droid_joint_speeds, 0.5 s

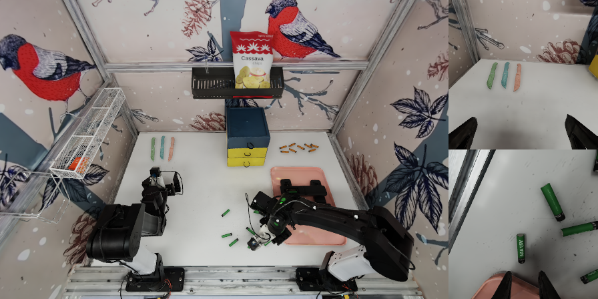R joints 53 84 50 -56 -1 -72, 137 -120 54, -4 3 -100, 83 55 -2, 30. L joints 2 89 13 67 -2 -2, 371 318 120, 98 6 -18, 7 -100 2, 95. Camera -116 53 880, 64 1 -77, 0 -100 -1

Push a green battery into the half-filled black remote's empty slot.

[0.07, 0.04, -0.06, 0.09, -0.01, 0.01, 0.68, 0.00, 0.00, 0.00, 0.00, 0.00, 0.00, 0.01]
